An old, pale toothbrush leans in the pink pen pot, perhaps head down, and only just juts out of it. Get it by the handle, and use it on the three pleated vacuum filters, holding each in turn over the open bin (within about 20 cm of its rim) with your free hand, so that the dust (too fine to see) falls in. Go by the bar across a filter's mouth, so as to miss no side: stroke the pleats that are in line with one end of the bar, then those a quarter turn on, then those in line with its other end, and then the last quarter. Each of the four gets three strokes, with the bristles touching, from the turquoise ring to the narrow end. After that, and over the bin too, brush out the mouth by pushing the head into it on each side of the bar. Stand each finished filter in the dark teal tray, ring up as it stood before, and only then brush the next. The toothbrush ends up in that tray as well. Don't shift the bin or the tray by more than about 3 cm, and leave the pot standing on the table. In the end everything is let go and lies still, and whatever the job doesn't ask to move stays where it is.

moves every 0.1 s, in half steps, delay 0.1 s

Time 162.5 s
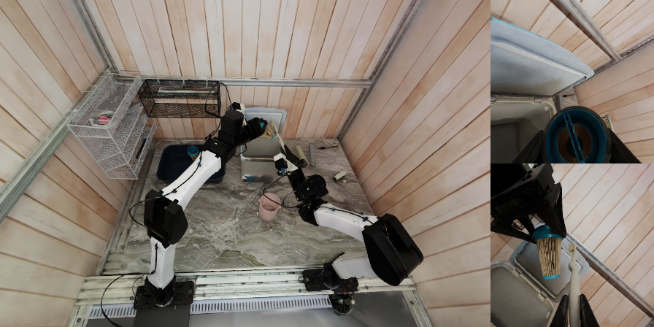C552 R538633378466468589576436506009 L519630397561523576560424475056

R480522500496492489492 L497482508501498488490
R497522508496498489492 L479478517503500487490
R501528511495500484492 L466470524505502484490
R499534512493500480492 L460462530506504479490
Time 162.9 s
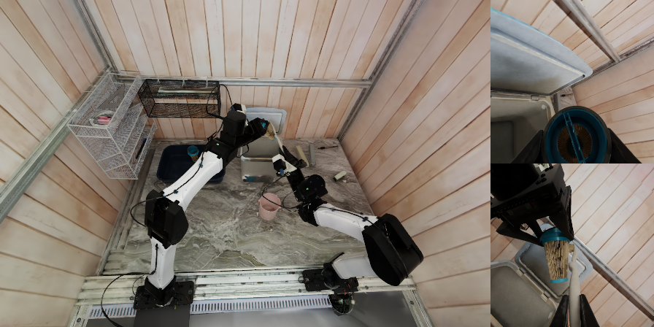C552 R537634378465470588575434507009 L520630397560523576559423477056

R497530510493500482492 L459466527506502482490
R497524508494500488492 L469470521508502486490
R506506505498502499492 L483484509508506496490
R515490504504506508492 L489498504506508505490
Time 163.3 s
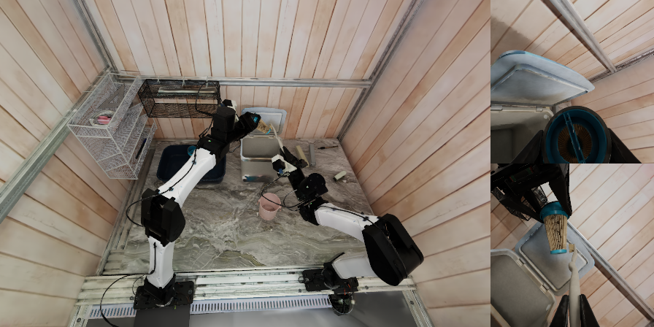C552 R538637379465474590570429507009 L512627402560519578554419478056

R516486502503504512492 L489502501505508506490
R513484500503502515492 L488504503505508506490
R507490508494488538492 L496520502489508491490
R502494514485472562492 L504538501473508476490
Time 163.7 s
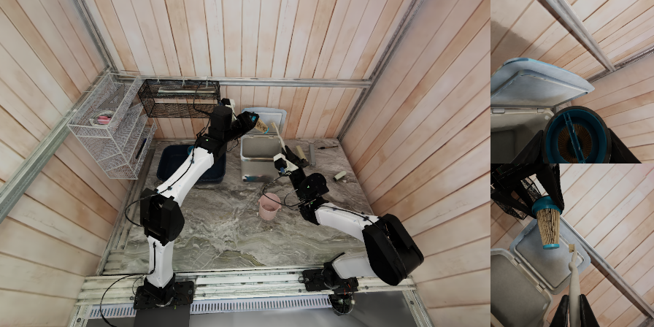C552 R540636380467473590573432506009 L510627402562518577553419476056

R504500521475462585492 L512546497457508464490
R505508524470456598492 L515554494446510459490
R501526518461454606492 L515562494440510454490
R502538514458452614492 L516570495432510450490
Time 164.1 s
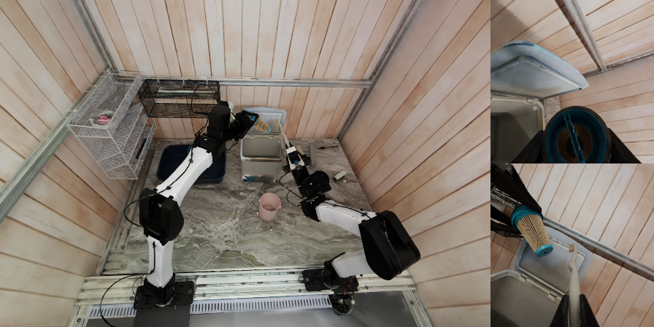C552 R545636384468470590591465520009 L511626401567518572538408488056

R491540508455450617492 L517572498428510450490
R483544502455450622492 L520570497425510450490
R473550492455452617492 L517572501425510453490
R468552486455456614492 L518574503426510456490
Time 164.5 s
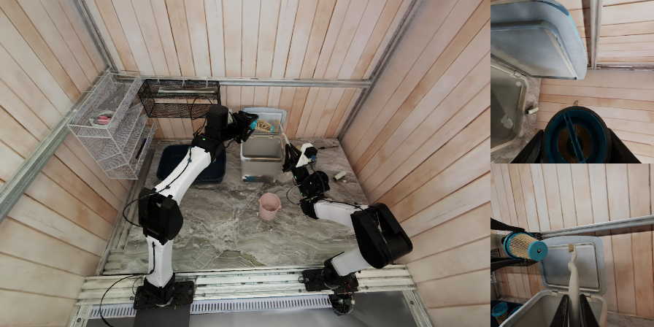C552 R546640386468468589589523540009 L512627399574519564513402514056

R462554481459458602492 L517580508431510462490
R460554480464464593492 L515580509434508467490
R465556480467470576492 L514576511444508475490
R466558479469476560492 L511570511452506481490
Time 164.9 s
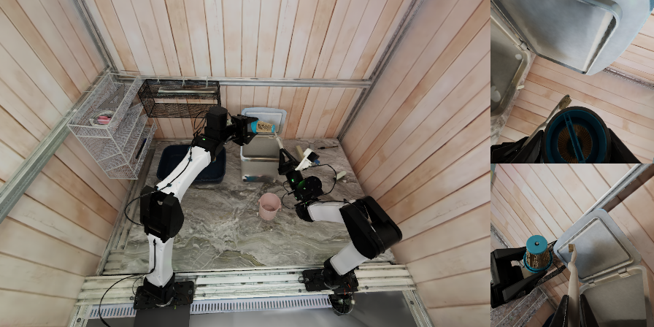C552 R540647385466468589558568546009 L513630399580521556495409541056

R478540486481486531492 L513556510472506491490
R488524493492494507492 L512546507487504500490
R494518498 L511544509493504502490
R494520498496498495492 L508544509493504502490
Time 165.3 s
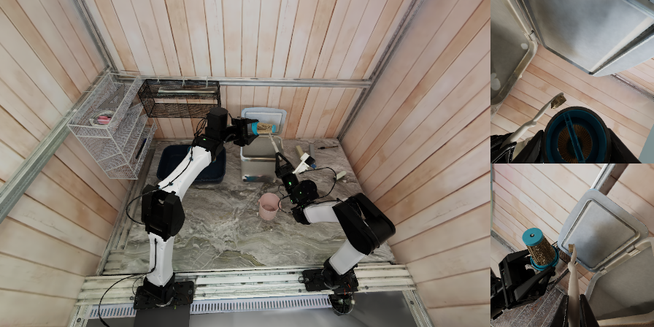C552 R537650383466469589542579544009 L514632398582522553490414550056

R494520498496498495492 L506544512493502502490
R494520498496498495492 L507544510493502502490
R494520498496498495492 L507544510493502502490
R494520498496498495492 L506544512493502502490
R494520498 L506544512493502502490
R496520499 L505540509495502504490
R496518499 L504526505
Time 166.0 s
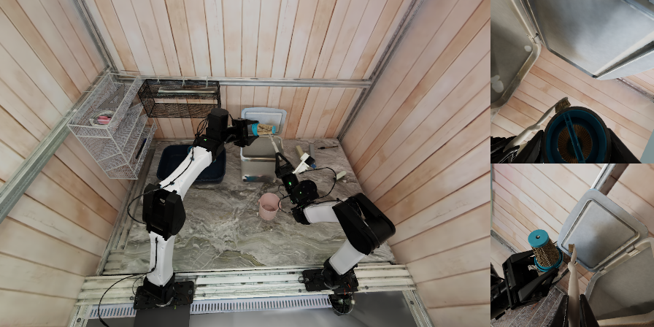C552 R537651383466470589543579543009 L514635399582523553491415552056

R497514498 L503510500
R498506499
hold
hold
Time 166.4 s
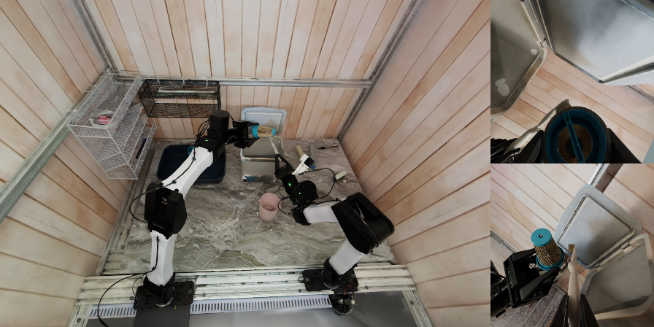C552 R537653383466472590544579542009 L514637400582525552491416553056

hold
hold
hold
hold
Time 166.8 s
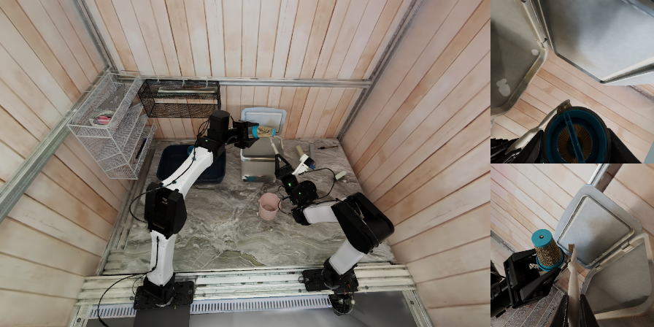C552 R537653383466472590544579542009 L514638400582525552492416553056

R481488485501486511492 L509506502499492504490
R465476473503474522492 L518516503497484508490
R480474480505480519492 L503512510500486507490
R506478495505494514492 L483508512502494507490
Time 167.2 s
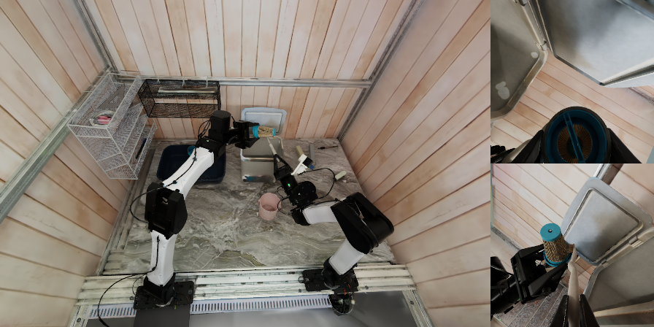C552 R534652382462471588539581544009 L515638400580526554492415552056

R510474497507494510492 L461512518501494508490
R511470496509494512492 L450518522500494510490
R509474495506494512492 L443518525497492508490
R510478497504496511492 L447518523495492506490
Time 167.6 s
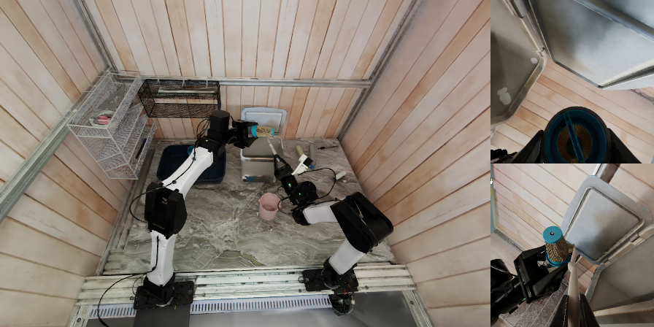C552 R535652382461470587536582544009 L512638402579526556493414550056

R519482505505504504492 L467502510497500498490
R530486510508514496492 L487484497502510491490
R524496511503516492492 L516482482499514489490
R515506509500516490492 L536480472495516486490
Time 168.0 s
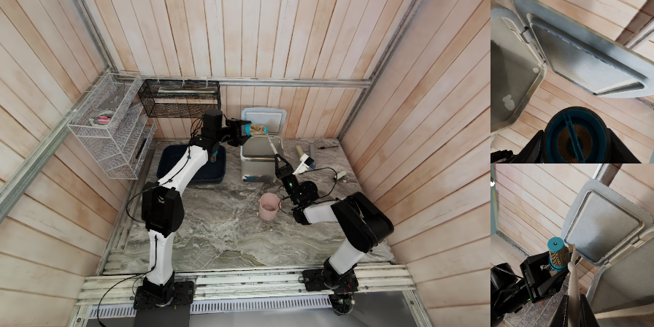C552 R536652383462469587536582545009 L507638404579525556493413549056

R502512504496510492492 L545490474490508490490
R492516501492504494492 L547498478486502492490
R482506494496496499492 L545508481488496499490
R480494487499490504492 L536512490490490503490
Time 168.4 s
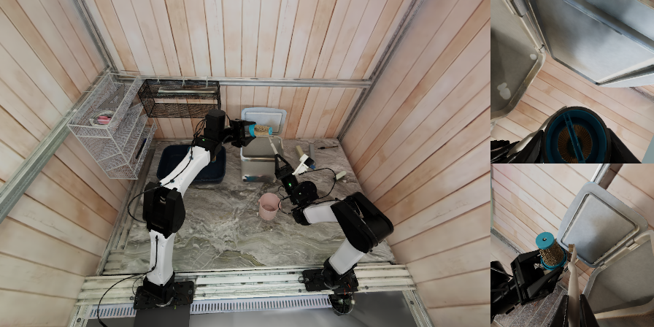C552 R536652383464470588540580544009 L511637401582524552492415551056

R483484487504490508492 L521516499494488508490
R485478486504488511492 L510518503495486509490
R496476489507492510492 L490514510497490508490
R506472495508494509492 L473508515499494504490
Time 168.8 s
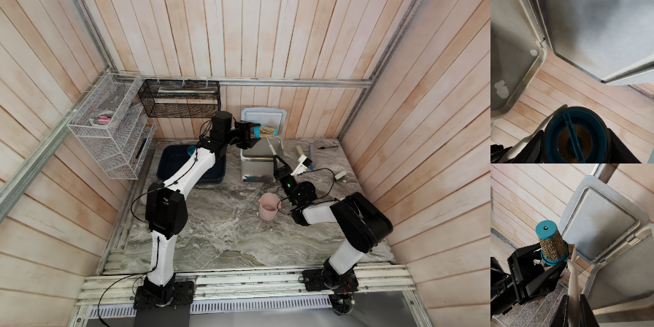C552 R535653382463472588539581543009 L516638400581525553492415552056

R509468495509494512492 L457512520500494507490
R510464493510492513492 L445516526498492509490
R509472495507494513492 L443518525495490509490
R511476499504496511492 L450518519494492508490
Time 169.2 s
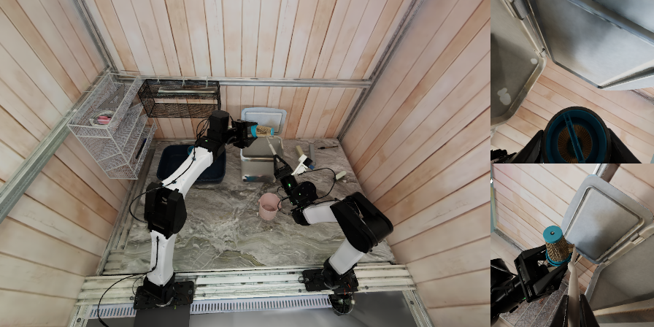C552 R534652382461470587536582544009 L512638402579526556493413550056

R519482505505506504492 L471500508498500499490
R528484509507514498492 L486480499502508491490
R523494510505516494492 L511478486499514489490
R517504511500516490492 L534476476495516486490
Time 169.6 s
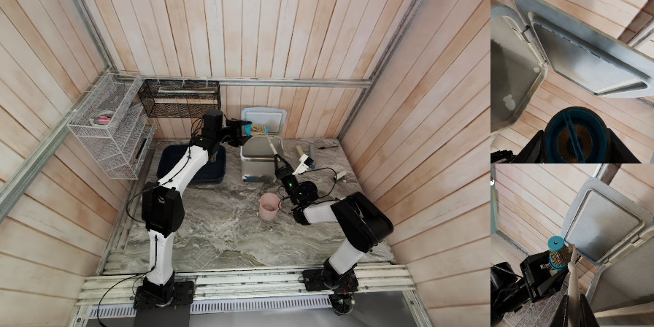C552 R535652382461469587536582545009 L507639404578526557493414550056

R504508505496510492492 L545486474491508488490
R493514502494504495492 L546494480489500491490
R485502493497496500492 L546502483490496497490
R480488487501490506492 L537510491490490503490
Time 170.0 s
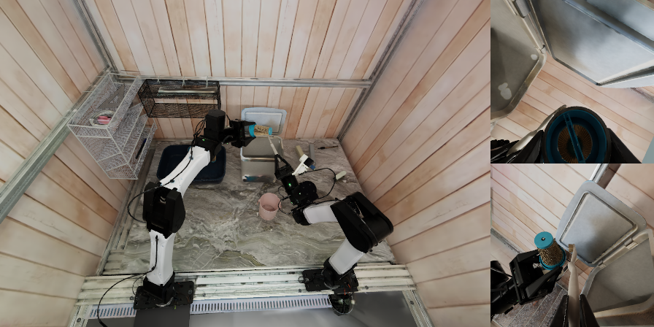C552 R535653383463471588541581543009 L512637401582524552492415552056

R483482487504490508492 L521512499495488506490
R485478486504488511492 L510514503495486509490
R496474489507492510492 L489510511498490506490
R506472495508494509492 L472506516501494506490
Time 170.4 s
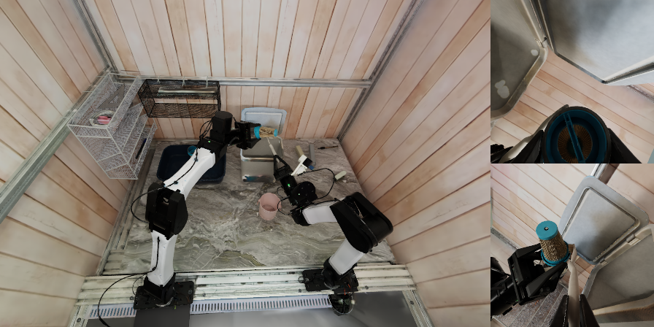C552 R535653382463471588539582543009 L516638400580525554492415552056

R509468495509494512492 L456508522500494507490
R509466495510492513492 L445514526500492510490
R509470495507494513492 L442514526497490508490
R510476497504496511492 L450514522495492506490
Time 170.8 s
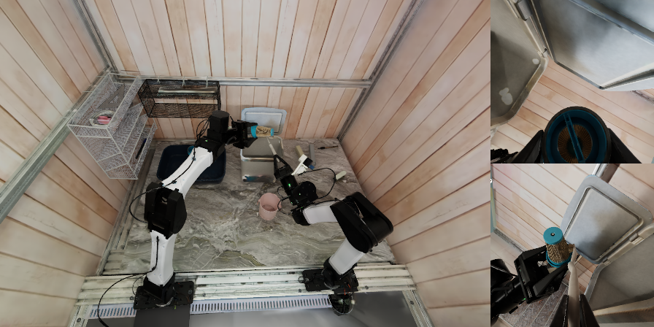C552 R534653382462470587537582544009 L513639401579526555493414550056

R518480503506504505492 L471496508498500499490
R528482509508514499492 L487478500503508492490
R531486512505516496492 L492472497507510490490
R530494513501516498492 L493468500510510490490
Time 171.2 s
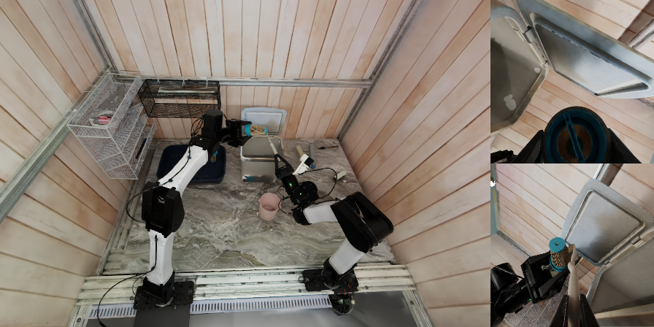C552 R535652382462469587535582545009 L507639404578527557493414550056

R518502496489506521492 L505454496539508502490
R507508480476496545492 L520442490569506512490
R500522480464492566492 L527434485597506521490
R492522484459492580492 L526412479616504526490
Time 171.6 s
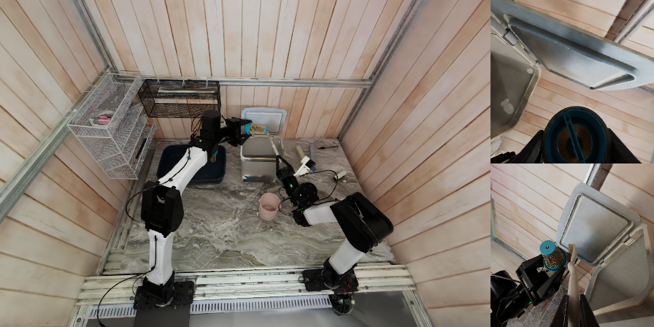C552 R537654382465471589533585541009 L507638404581520556495408540056

R486504499461494591492 L527396475629500526490
R480496513461494596492 L522388474636496526490
R472486516467494593492 L521400476627492525490
R468480516470496588492 L519418479617490522490
